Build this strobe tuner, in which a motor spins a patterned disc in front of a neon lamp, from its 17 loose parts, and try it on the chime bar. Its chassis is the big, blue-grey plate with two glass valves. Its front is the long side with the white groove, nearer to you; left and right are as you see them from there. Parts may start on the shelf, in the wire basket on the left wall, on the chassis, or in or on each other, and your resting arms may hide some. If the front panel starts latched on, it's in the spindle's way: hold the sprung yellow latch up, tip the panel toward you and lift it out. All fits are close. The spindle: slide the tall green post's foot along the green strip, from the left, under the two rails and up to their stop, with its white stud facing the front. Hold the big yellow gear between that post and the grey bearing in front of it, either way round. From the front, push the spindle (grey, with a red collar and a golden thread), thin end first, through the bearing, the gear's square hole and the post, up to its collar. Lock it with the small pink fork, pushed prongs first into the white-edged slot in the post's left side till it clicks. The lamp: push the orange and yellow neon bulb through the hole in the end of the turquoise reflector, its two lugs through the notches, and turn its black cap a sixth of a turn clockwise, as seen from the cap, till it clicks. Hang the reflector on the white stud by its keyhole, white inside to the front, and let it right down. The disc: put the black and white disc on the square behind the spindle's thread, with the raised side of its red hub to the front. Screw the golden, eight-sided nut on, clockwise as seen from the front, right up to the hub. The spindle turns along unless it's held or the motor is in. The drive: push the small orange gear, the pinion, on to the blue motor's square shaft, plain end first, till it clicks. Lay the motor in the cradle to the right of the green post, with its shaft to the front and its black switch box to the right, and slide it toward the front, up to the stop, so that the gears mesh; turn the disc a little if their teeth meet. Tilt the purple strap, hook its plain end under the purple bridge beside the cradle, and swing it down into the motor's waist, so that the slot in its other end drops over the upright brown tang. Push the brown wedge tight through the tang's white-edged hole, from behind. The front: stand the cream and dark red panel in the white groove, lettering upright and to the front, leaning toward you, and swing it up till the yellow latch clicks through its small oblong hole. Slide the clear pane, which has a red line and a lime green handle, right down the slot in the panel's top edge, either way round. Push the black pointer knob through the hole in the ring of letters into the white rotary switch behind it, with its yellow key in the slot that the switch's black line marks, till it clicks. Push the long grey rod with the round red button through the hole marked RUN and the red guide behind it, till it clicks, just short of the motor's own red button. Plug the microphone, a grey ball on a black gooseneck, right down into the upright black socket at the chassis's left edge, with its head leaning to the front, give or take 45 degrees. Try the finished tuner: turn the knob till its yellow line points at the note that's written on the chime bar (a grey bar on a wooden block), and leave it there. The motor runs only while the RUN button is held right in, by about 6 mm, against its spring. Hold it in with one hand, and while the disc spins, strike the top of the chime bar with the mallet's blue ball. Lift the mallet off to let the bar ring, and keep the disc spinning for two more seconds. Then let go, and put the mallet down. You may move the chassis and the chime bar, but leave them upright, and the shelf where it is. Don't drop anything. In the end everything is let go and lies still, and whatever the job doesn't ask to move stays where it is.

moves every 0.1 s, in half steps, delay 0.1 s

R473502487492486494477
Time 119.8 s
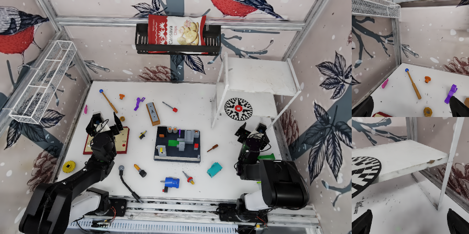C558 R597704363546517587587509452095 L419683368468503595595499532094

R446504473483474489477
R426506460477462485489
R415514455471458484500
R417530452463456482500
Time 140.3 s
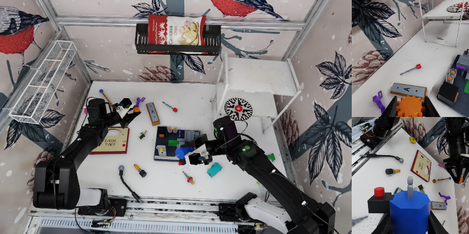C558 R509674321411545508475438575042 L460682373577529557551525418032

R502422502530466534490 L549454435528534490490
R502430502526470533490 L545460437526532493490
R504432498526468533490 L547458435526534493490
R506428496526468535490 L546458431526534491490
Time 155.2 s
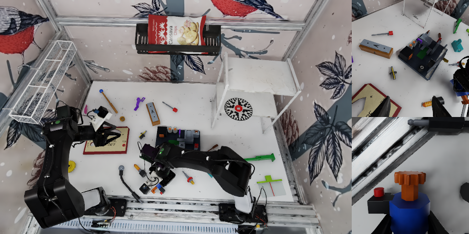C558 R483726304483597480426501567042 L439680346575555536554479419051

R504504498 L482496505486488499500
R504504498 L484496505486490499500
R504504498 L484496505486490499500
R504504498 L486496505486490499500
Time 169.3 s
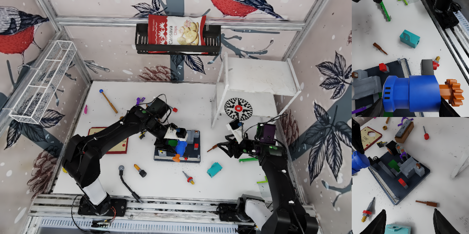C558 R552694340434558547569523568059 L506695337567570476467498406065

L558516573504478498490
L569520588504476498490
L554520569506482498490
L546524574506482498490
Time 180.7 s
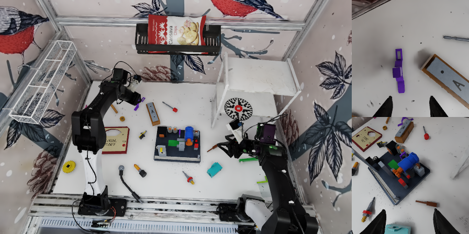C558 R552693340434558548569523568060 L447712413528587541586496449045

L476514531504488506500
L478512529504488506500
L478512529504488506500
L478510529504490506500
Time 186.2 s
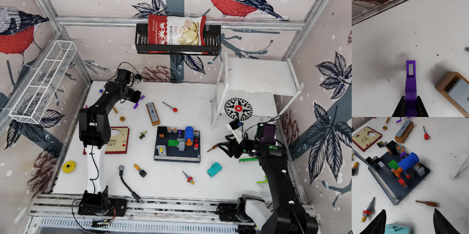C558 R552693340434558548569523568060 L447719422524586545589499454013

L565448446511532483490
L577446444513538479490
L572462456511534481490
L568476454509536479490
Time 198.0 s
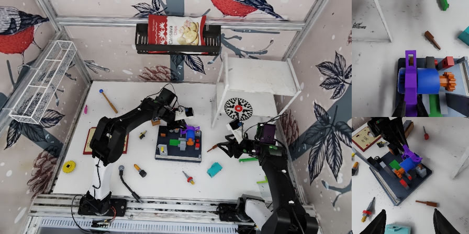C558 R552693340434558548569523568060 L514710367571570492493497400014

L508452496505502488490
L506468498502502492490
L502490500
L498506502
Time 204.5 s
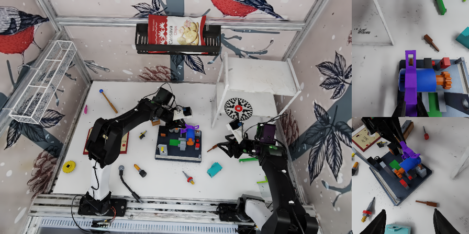C558 R552693340434558548569523568060 L513707367573568494492500400014

L502502498
L502504498
L500504498
L500504498
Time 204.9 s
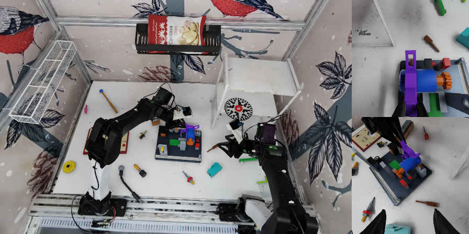C558 R552693340434558548569523568060 L513707367574567494491501400014

L500504498
L500506498
L500504498
L500504498
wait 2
L504504498498500506490
L508508496499500512490
L510510495499500518490
L508512500501498524490
L506522500502498528490
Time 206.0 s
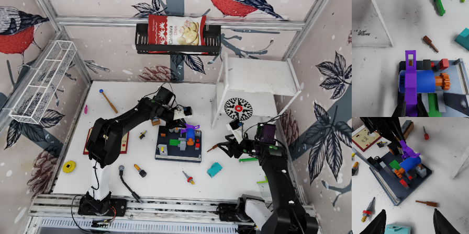C558 R552693340434558548569523568060 L514705367572569494491500400014

L502528500500498532490
L500530502500496532490
L500528502500496534490
L498528498500498534490
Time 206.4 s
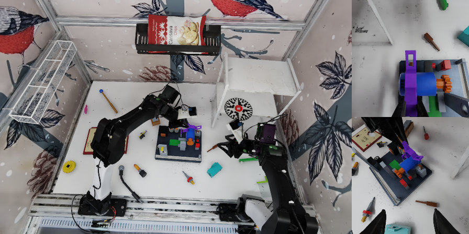C558 R552693340434558548569523568060 L516706367565576494491501400014

L498528498500498534490
L498530498502498534490
L500530498502498534490
L500532498502498534490
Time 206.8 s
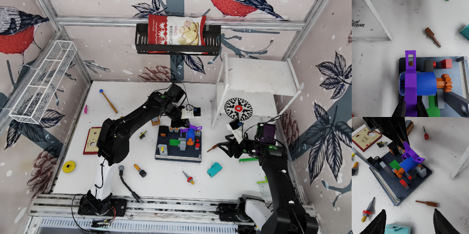C558 R552693340434558548569523568060 L517706367556583495491500400014

L500534498500498534490
L500534498500496534490
L500536498500496534490
L500538498502496534490
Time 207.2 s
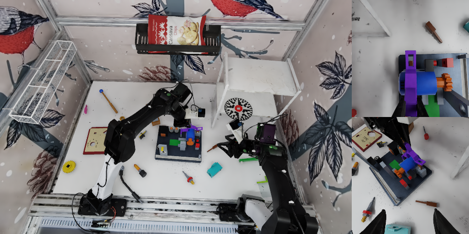C558 R552693340434558548569523568060 L518706367546589496490500400014

L500540498502496534490
L500542498502496534490
L500544498500496534490
L500546498500496534490
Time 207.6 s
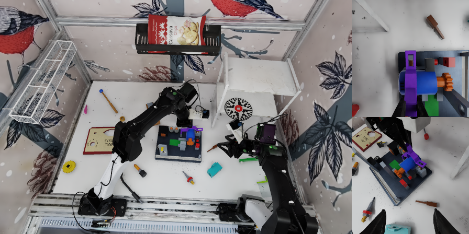C558 R552693340434558548569523568060 L520706367536593497490501400014

L500548498500496534490
L498552492504496530490
L493552490501496526490
L493552490499498522490
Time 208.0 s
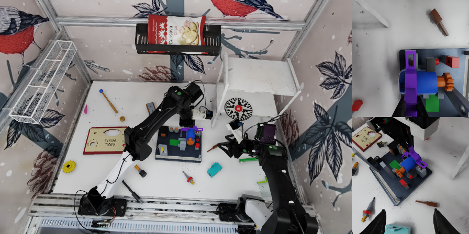C558 R552693340434558548569523568060 L520707367529596500491503400014

L496548492497498516490
L498544492497498514490
L500540492497498512490
L502540492497498512490
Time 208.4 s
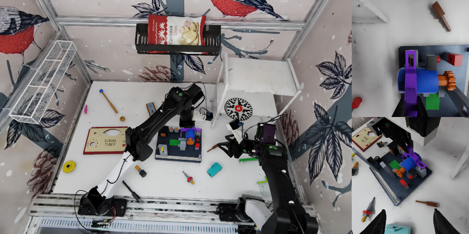C558 R552693340434558548569523568060 L519708367525597501491503400014

L502536494497498510490
L502532496496498508490
L502530496496498506490
L502530496496498504490
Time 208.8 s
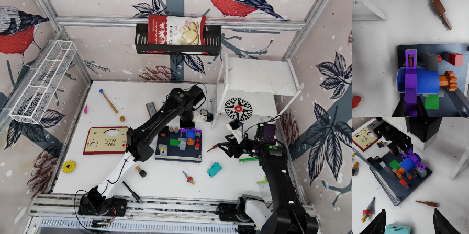C558 R552693340434558548569523568060 L519709367523597502491504400014

L502530498496498504490
L502530498494498504490
L502530498494498504490
L502530498494500504490
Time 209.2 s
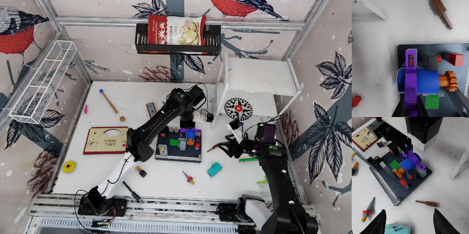C558 R552693340434558548569523568060 L519709366522598502492504400014

L502530498494500504490
L502530498494500504490
L502530498494498504490
L502530498494498504490
L500520500494498502490
L498510502494498502490
L496504504489500491490
L496504504489500491490
L498504502489500491490
L500506500490500493490
L502506498492500494490
L502506498494500496490
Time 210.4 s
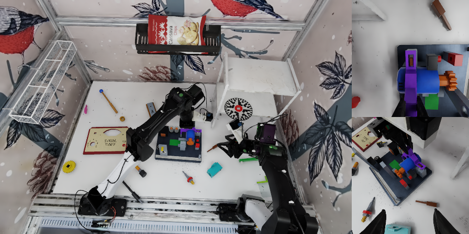C558 R552693340434558548569523568060 L519709367524597501492503400014

L502506498494500496490
L502506498494500496490
L502506498494502496490
L502508498
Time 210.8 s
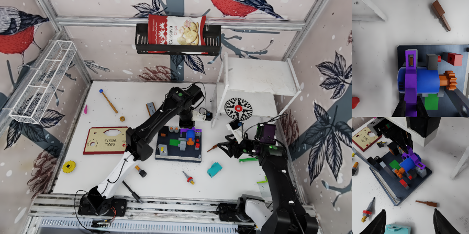C558 R552693340434558548569523568060 L519708367526597499493501400014

L502508496
L502508498
L502508498
L502508498
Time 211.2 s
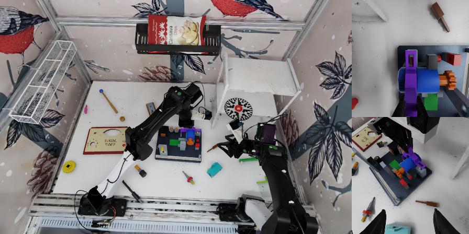C558 R552693340434558548569523568060 L519708367527596498493500400014

L500508498
L506504508497502488490
L506504508497502488490
L508504506499504488490
L510506501502504492490
L506508502
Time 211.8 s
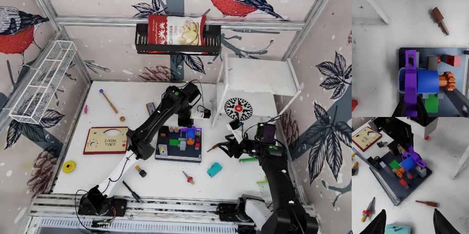C558 R552693340434558548569523568060 L519708368532595497494499400014

L504506500
L504508500
L504508500
L504506500
L504508500
L504506500
L504508500
L504508500
L504506500
L504506500
L504496500
L504484502506504496490
L506472502508504494490
L506462504510504491490
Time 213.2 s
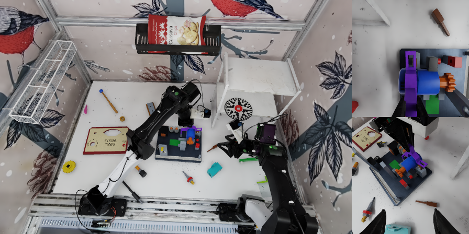C558 R552693340434558548569523568060 L519708368532595497494499400013

L502436506513502489490
L498412508515500487490
L492390508519500483490
L488366509523498479490
L482366493521500483490
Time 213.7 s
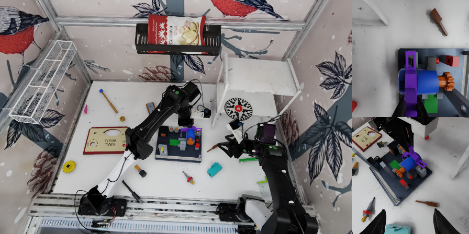C558 R552693340434558548569523568060 L520706368533594496493498400014

L467372478517502489490
L452386465512502497490
L441402455506502504490
L435412449504502506490
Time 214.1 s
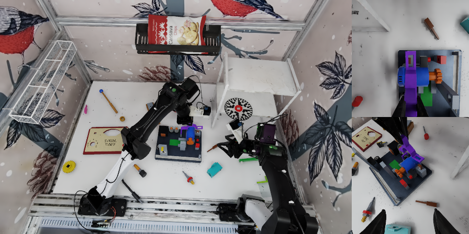C558 R552693340434558548569523568060 L517699363533594493492495400014

L439410453508502502490
L471414452520500493490
L486434437522496493490
L496448424524494493490
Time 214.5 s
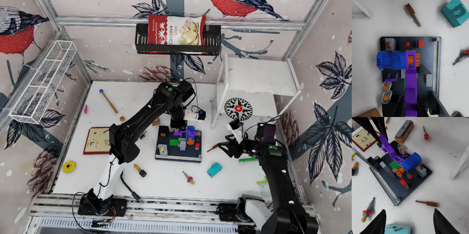C558 R552693340434558548569523568060 L510696355528595488492490401013

L500446428530492490490
L491448440532488490490
L477452447530484492490
L466464456528484496490
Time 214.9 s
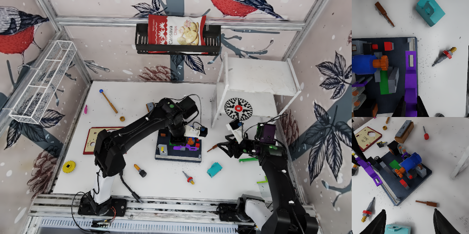C558 R552693340434558548569523568060 L510698337527596488490491401013

L458476458526486499490
L454486460524490501490
L454496464522492503490
L454504470520492503490
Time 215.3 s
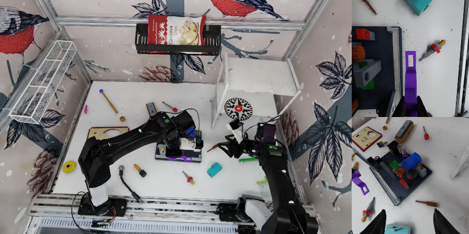C558 R552693340434558548569523568060 L503703325522597491493492401014

L455510474520494503490
L467494492520494499490
L470496496520494497490
L470502496522496497490
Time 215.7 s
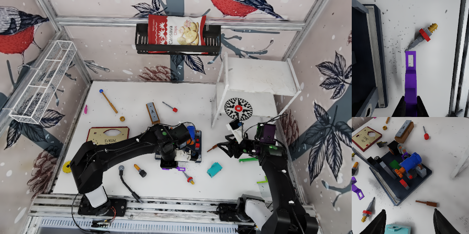C558 R552693340434558548569523568060 L498710318518598490493491401014

L461512488520496499490
L469504492518498499490
L482498505520496495490
L489494515520496493490
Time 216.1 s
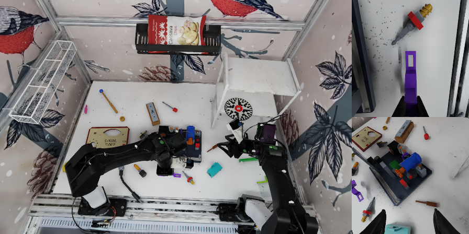C558 R552693340434558548569523568060 L493718313514598490493490401014

L489494515520496493490
L489490517520496495490
L491486517520496493490
L493482516520496495490
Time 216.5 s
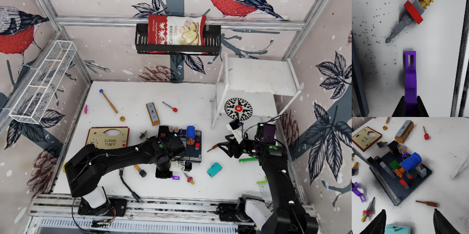C558 R552693340434558548569523568060 L492723312514598490493491401014

L491482517520496495490
L493480516520496495490
L489484517518496495490
L489486517518496497490
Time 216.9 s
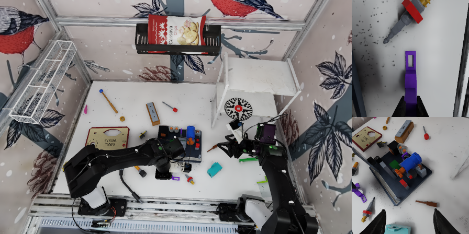C558 R552693340434558548569523568060 L492724312516598491493492401014

L489484517516496499490
L489484517516496499490
L489484517516496501490
L487484517516496501490
